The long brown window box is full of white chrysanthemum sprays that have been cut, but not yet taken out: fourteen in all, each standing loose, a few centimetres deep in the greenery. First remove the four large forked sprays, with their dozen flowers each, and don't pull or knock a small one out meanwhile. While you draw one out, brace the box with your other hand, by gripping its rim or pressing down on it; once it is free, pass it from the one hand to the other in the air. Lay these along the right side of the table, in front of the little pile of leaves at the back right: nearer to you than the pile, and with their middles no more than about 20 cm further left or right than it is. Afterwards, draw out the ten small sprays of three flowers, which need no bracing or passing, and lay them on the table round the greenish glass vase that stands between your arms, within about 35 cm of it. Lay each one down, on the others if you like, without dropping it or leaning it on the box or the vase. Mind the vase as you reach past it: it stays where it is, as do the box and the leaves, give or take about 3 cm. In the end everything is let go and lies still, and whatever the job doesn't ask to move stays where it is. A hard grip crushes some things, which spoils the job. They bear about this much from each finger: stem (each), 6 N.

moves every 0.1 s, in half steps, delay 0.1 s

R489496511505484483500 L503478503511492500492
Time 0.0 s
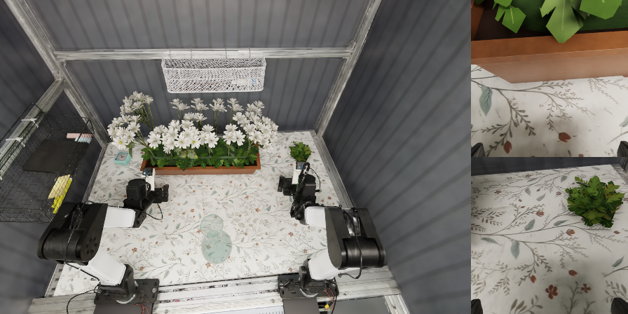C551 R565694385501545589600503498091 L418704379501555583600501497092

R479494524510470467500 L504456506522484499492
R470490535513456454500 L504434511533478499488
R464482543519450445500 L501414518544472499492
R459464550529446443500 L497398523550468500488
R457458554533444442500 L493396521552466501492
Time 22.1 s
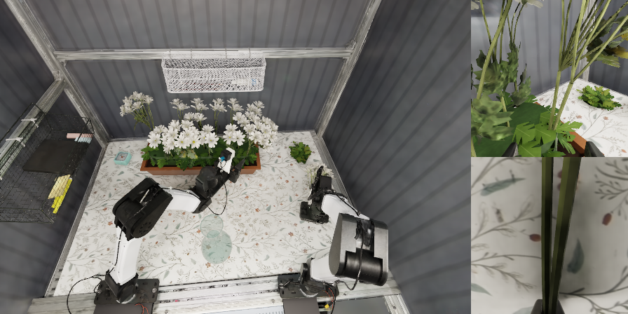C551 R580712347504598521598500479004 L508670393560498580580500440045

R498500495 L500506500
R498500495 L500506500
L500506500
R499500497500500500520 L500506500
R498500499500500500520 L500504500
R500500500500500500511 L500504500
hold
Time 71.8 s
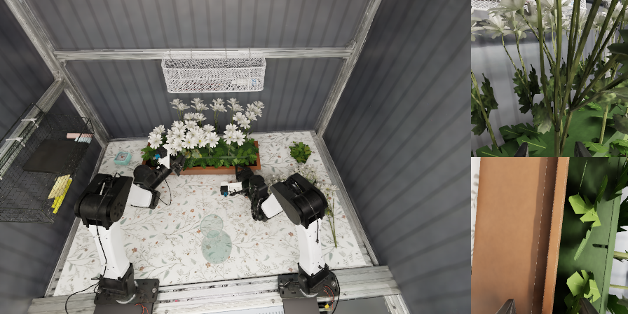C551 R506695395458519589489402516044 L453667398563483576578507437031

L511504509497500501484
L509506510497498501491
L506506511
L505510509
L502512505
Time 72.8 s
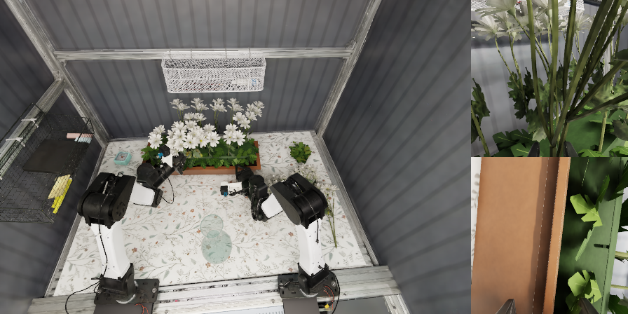C551 R506695396459519589489402516044 L455666400563483575577507437015

hold
hold
hold
hold
hold
R500500500501500498464 L501498498500500500492
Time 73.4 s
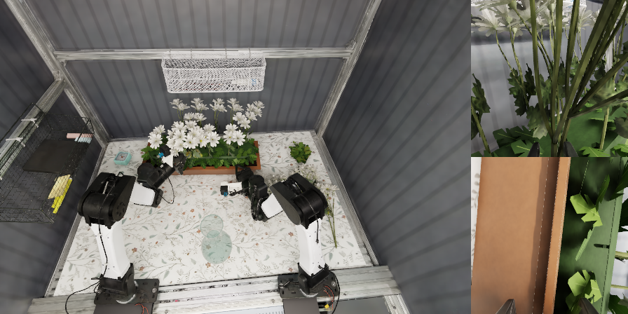C551 R506695396459519589489402516044 L455667400563484576578507437015

R500500500501500498464 L500498500500500500492
R500500500500500500482 L500498500
L498498499
hold
hold
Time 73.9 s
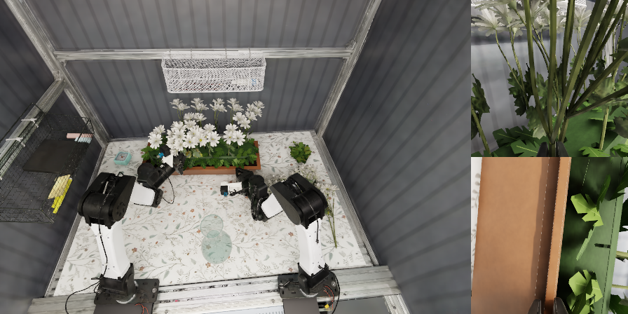C551 R506695395459520589489402517008 L455667400563484576578507437004

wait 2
L502494505
L505488513
L504474511497498501500
L505458504494496499500
L503460499
L501452494
L499456491504498500500
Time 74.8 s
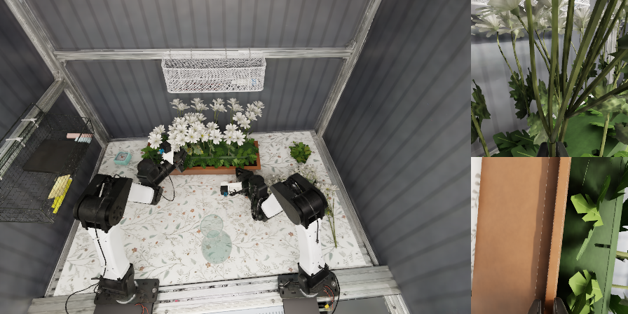C551 R506695395459520589489402517008 L455664401562487577578504438004

L500460489
L501458487507498499500
L502458486507498499500
L502460486507498499500
L502462486507500499500
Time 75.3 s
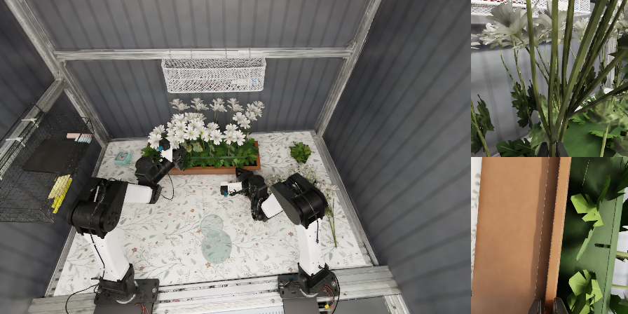C551 R506695395459520589489402517008 L455660401561487578579505439004

L499462487507500499500
L499466487507500499500
L500472489507500499500
L500476489507500499500
L499478491507500499500
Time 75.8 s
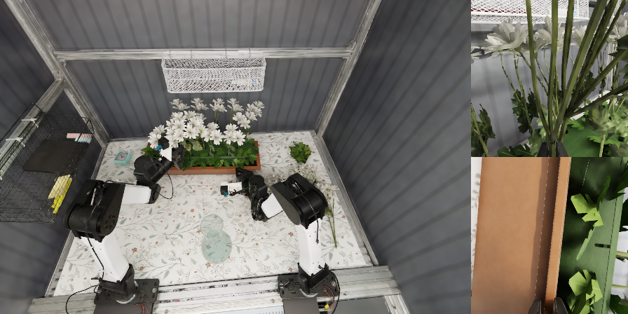C551 R506695395459520589489402517008 L455657400561486578579505439004

L499478491507500499500
L499478491507500499500
L501478492507500499500
L501480494507500499500
L502486496
L501492498
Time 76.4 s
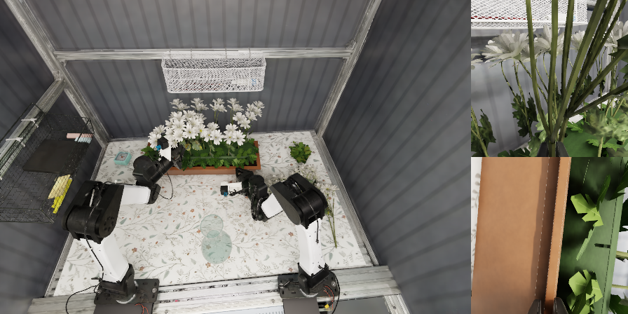C551 R506695395459520589489402517008 L455655399561484578579506439004

hold
hold
hold
hold
hold
R500500500501498498522 L503480462492498499500
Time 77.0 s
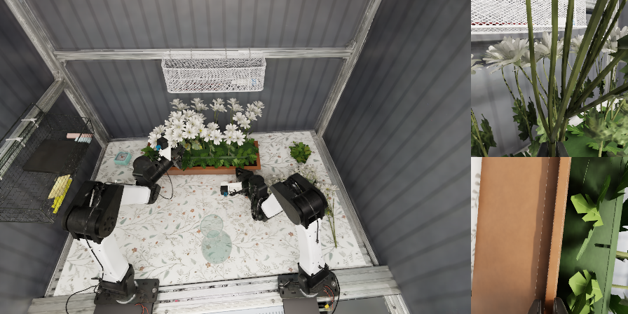C551 R506695395459520589489402517008 L455654399561483577579507439004

R500498500501498498522 L506458424486494496500
R514480458493498517513 L517430400485498496500
R527462416486498533500 L524412404488502497500
R519426389476488551500 L525428417482504501500
R500386393474480565500 L527458427472504503500
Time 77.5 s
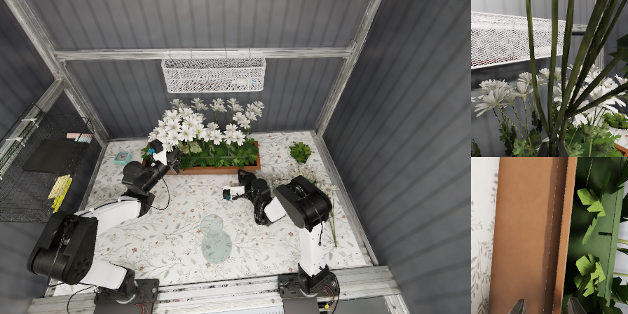C551 R510695388458522588492403521029 L459636381561479576579507438004

R479374402469470572500 L530474430467504506500
R472400397457464571500 L532474431468504508500
R474432389443460562500 L532462431470504509500
R473448386432456556500 L532446431475504509500
R474450384428456552500 L531440428476504509500
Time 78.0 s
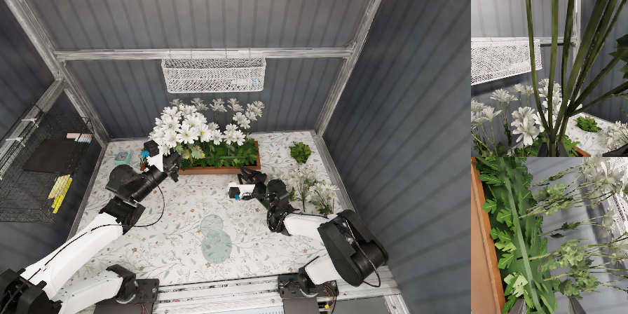C551 R508664371437507577528409532029 L466620361566484573574502433004

R474452384425454548500 L528444429478504510500
R474446389420454544500 L528450429477502512500
R473436390420454544500 L528450429477500514500
R470430393419454541500 L517478460479498513500
R467432394416454538500 L503506493484494513500
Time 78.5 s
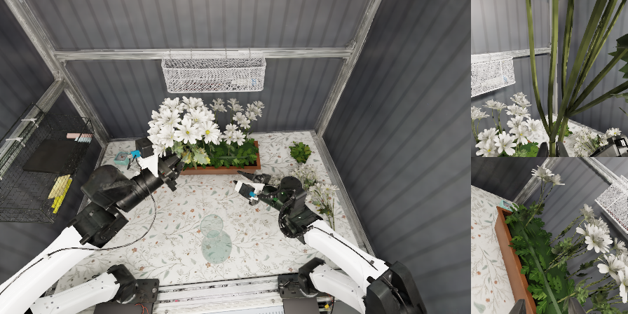C551 R504645352417506556540436566029 L474601342572487568568500427004

R452430410416454538500 L495534517486490513500
R441424418418454539500 L500534520488492512500
R425416442423456543506 L502524516492496509500
R414410463426458545506 L503516512493498506500
R438436478445470533500 L504510511496498505500
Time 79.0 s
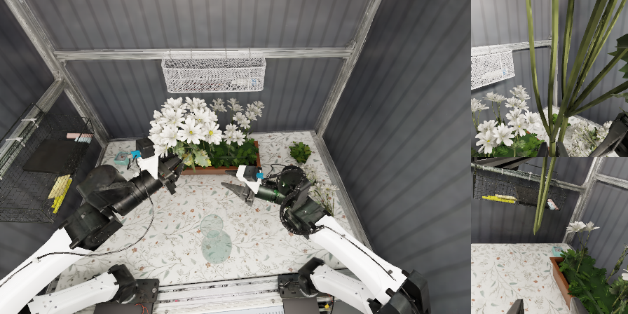C551 R493627340405500530529479593033 L473603341571493570570499429004

R470456483465482522500 L501500507
R497468481483492514500 L497492503
R502474481492494509500 L496486498
R503478484495494507500 L496488498
R503482484496496505500 L499492497
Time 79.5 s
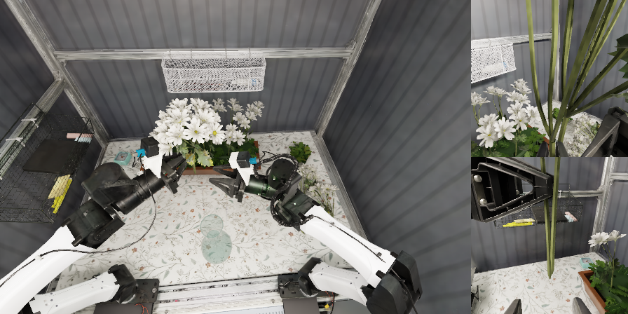C551 R487623339403496523523500597035 L474604342570496571571499430004

R502484486 L499496497
R503486488
R502494494
hold
R499506502
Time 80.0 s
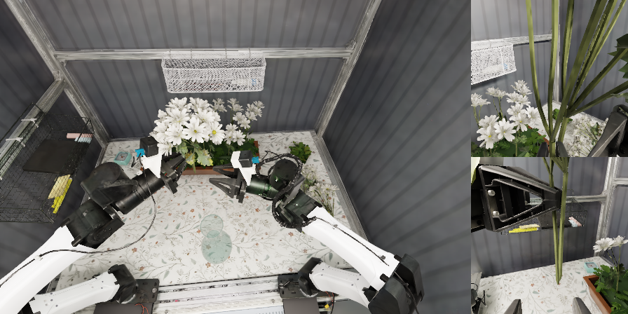C551 R487620337402493521521501598035 L474604342570496571571499430004

R499506502
R499506502
R499506502
R499506502
R499504502
R499504502
hold
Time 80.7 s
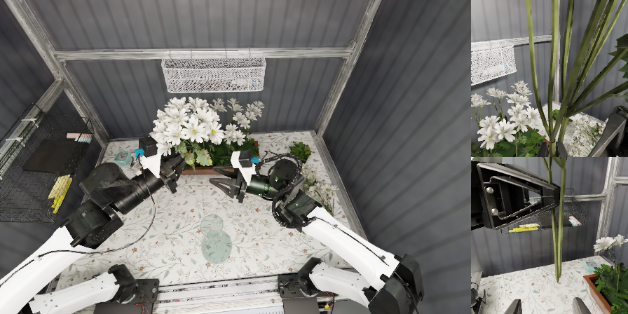C551 R487620337402494521521501598035 L473603342570496571571499430004

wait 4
R477500514504502500500
R458500526507504499500 L501504503
R450498531507506499500
R457494529509506499495
R466486523510506502495
